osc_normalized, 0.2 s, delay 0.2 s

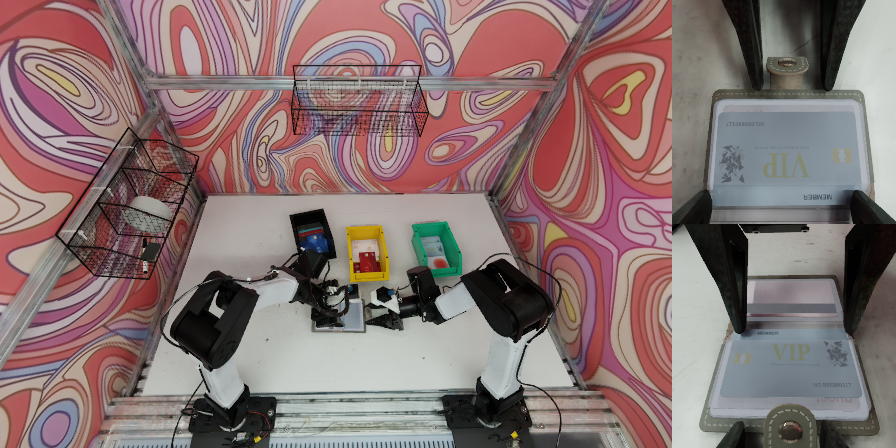R 244 -40 14, -2 92 -40, 100 1 -3, 43. L 252 45 25, -1 -61 -79, -100 1 0, 75. Camera -130 61 878, 64 -1 -77, -1 -100 0

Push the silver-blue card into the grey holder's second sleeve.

[-0.001, -0.003, 0.000, 0.000, 0.000, 0.000, 0.04, -0.002, 0.001, 0.001, 0.000, 0.000, 0.000, -0.63]
